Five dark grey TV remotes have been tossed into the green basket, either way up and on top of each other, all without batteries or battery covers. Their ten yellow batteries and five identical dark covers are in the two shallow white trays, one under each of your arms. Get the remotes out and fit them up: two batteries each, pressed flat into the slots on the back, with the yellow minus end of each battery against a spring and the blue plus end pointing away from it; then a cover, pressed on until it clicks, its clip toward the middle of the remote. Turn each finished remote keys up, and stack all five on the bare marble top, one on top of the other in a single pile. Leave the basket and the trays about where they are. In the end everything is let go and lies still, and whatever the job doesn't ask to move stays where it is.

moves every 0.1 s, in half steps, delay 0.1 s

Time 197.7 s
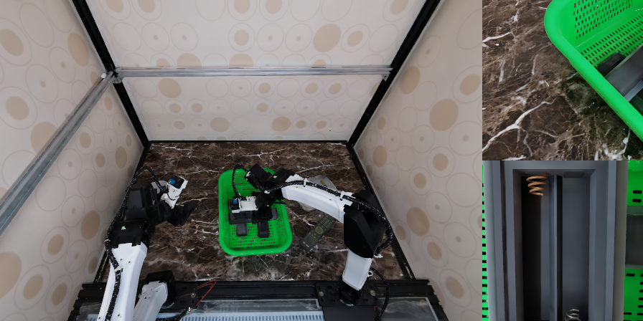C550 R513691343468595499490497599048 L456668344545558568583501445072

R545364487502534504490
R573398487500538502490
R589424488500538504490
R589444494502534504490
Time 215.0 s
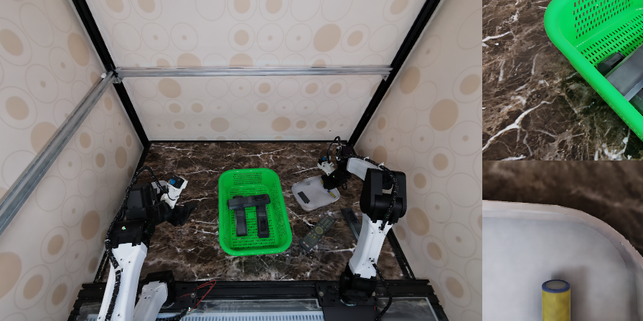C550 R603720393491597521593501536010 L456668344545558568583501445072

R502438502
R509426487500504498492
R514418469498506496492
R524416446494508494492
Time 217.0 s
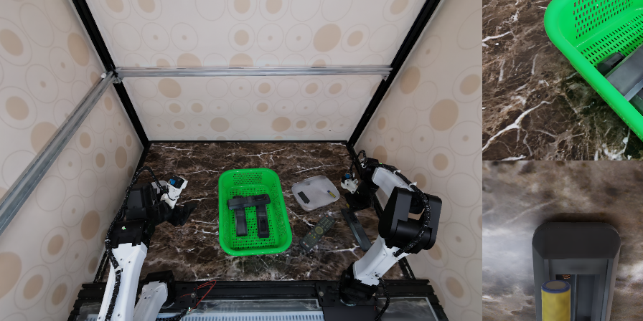C550 R618707354503600496598498521010 L456668344545558568583501445072

R511490465496500498492
R512490471
R512486479
R509490483
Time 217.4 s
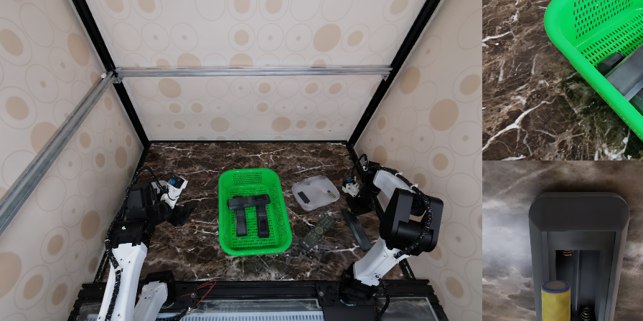C550 R618709350502600492598499520010 L456668344545558568583501445072

R509492489
R509492493
R508488495
R508484495
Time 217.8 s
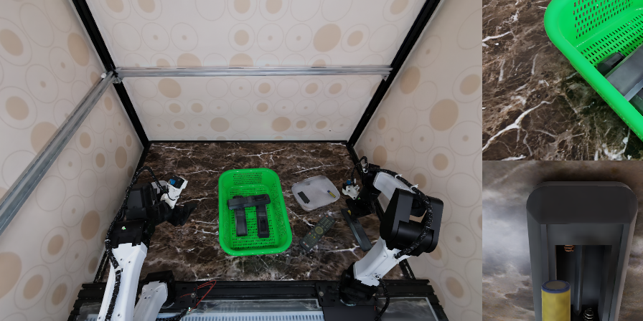C550 R618711349502600492598499520010 L456668344545558568583501445072

R508482495
R506482494
R507482492
R505484492
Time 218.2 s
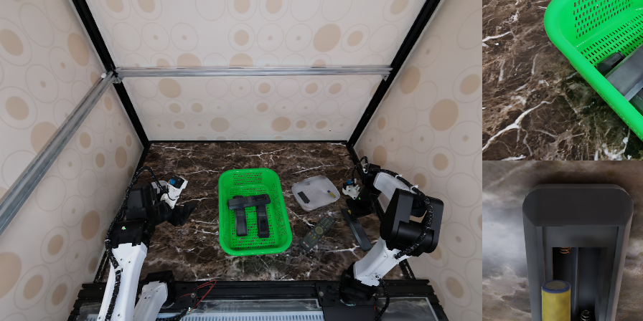C550 R619710349503600493598498520010 L456668344545558568583501445072

R502488494
R498496494
R498500494
R498502496
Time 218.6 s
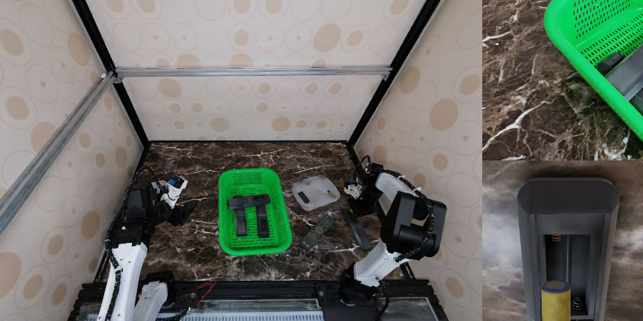C550 R620708349504600495598497521010 L456668344545558568583501445072

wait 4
R500504500498502500492
R502508498
R504510498496502502492
R504514498
R504518500494502502492
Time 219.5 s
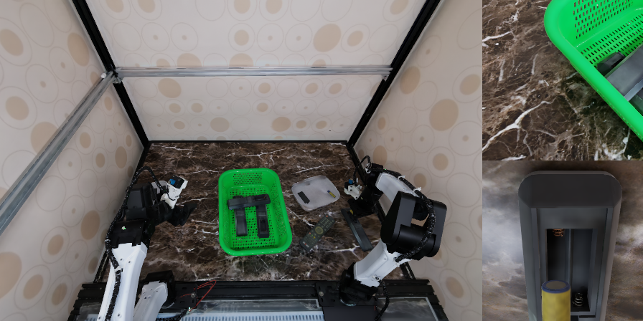C550 R620708348504600494598498520010 L456668344545558568583501445072

R502522500494502502492
R500528502492502503492
R500528504494500504492
R500528506494500504492
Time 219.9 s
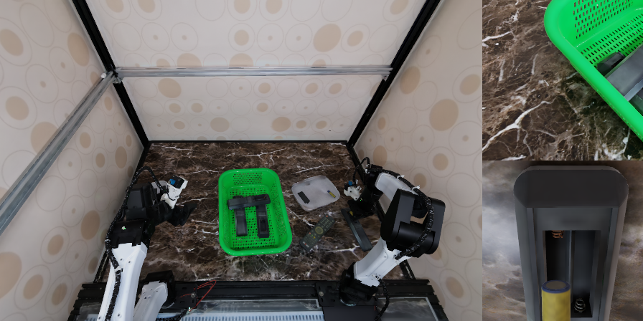C550 R620711347502599490598500520010 L456668344545558568583501445072

R501522508
R501518512
R501518518
R501516520504502498492
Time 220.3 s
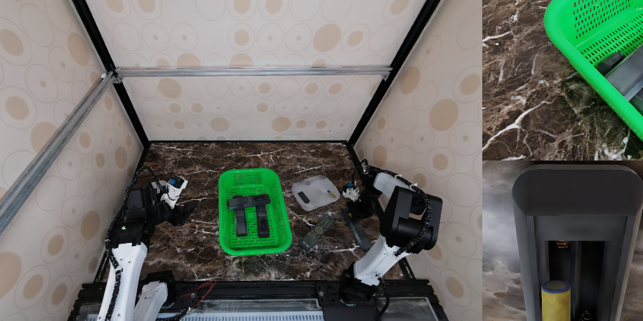C550 R620713347502599488598501520010 L456668344545558568583501445072

R500514522
R501510518
R501510514
R501510512
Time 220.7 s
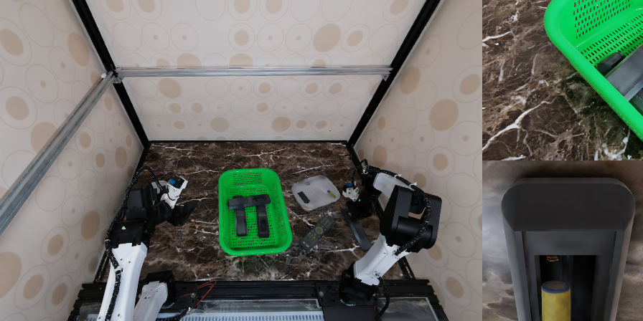C550 R620714348502599489598500520010 L456668344545558568583501445072

R499510512
R499510512
R499508510
R499502510
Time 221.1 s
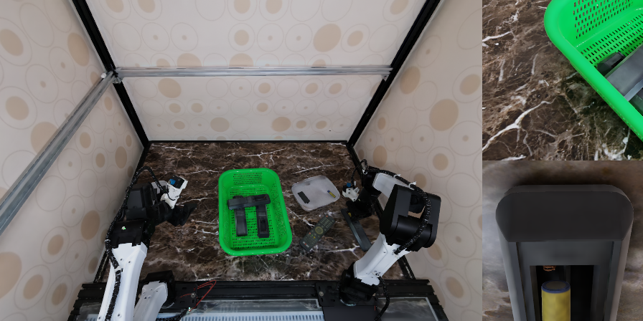C550 R620715348502599488598500519010 L456668344545558568583501445072

R499500508
R499500508
R502498506
R502496504
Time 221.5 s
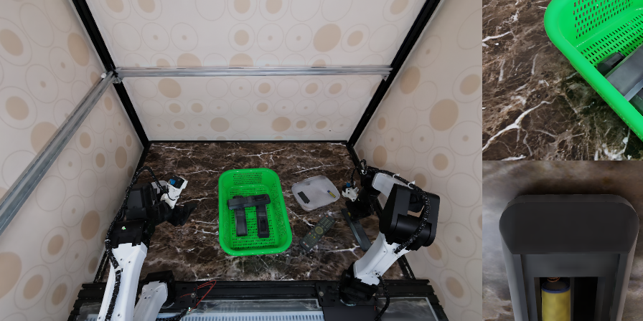C550 R620715349502599489598500519010 L456668344545558568583501445072

R502496502
hold
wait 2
R500498500500498500514
R500500498500498500508
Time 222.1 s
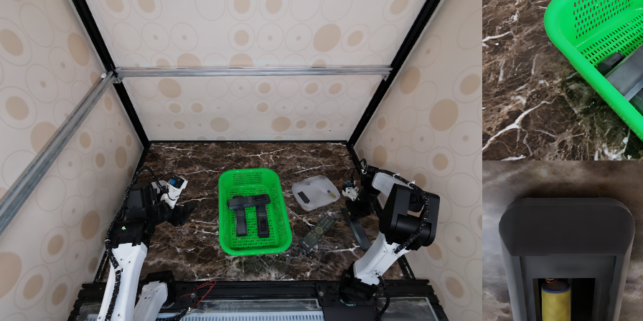C550 R620715350502599490598500519011 L456668344545558568583501445072

R500500498500498500505
hold
hold
hold
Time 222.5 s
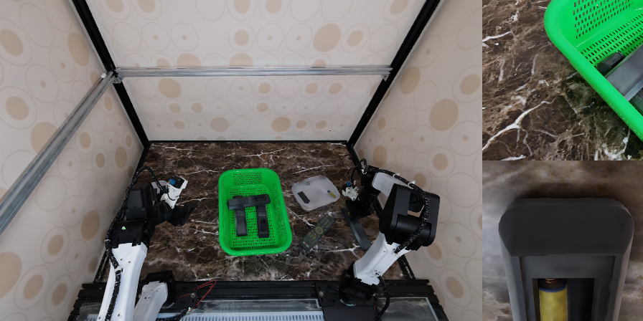C550 R620715350502599490598500519017 L456668344545558568583501445072

hold
R498484498
R498468498498502500500
R498468498516504503500
R498472498532504506500
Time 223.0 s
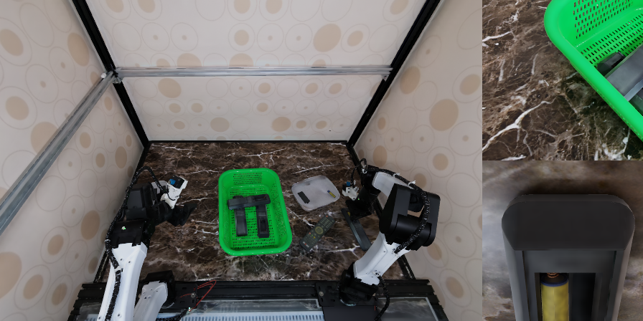C550 R620713350502599490598500519017 L456668344545558568583501445072

R496480496545504509500
R498486502553502510500
R499490514560498508500
R496490524564496507500
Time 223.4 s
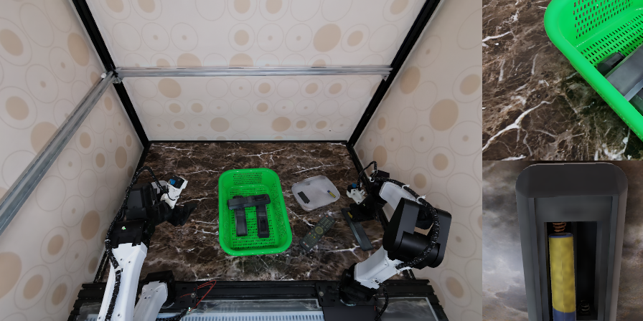C550 R620711346499600510599499517017 L456668344545558568583501445072

R498492528548496506500
R500494532532496504500
R502502532518496503492
R499512520510498505492
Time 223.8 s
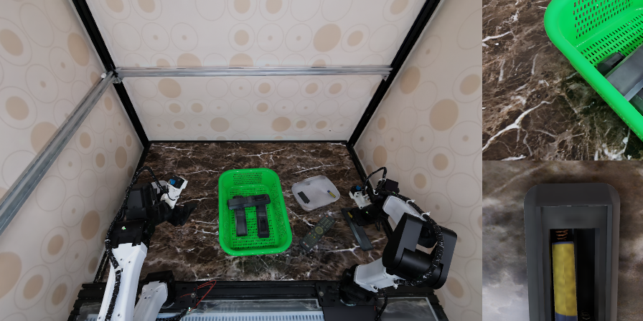C550 R620711348498596526598498518012 L456668344545558568583501445072

R497522512504500506500
R497524508502500506500
R498522504500500506500
R496518504
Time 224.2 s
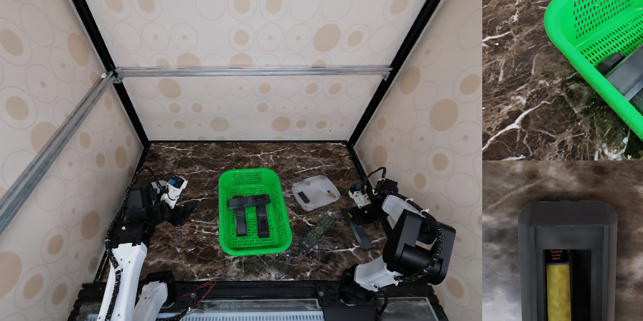C550 R620713349497597526598499518007 L456668344545558568583501445072

R494522500497500508500
R490528495493500508500
R488534493491500509500
R487542491489500511500
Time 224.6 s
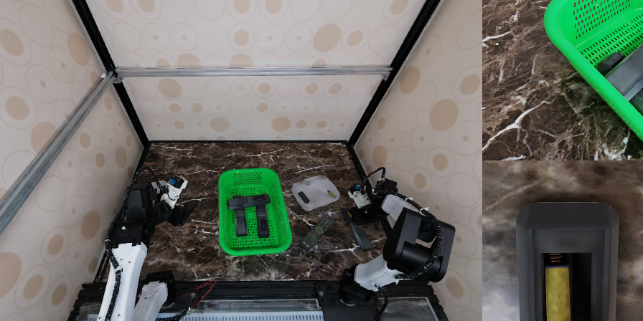C550 R620714349496597525598499518007 L456668344545558568583501445072

R485540489489500511500
R485534491491500509500
R486532497495500510500
R488528503497500510500
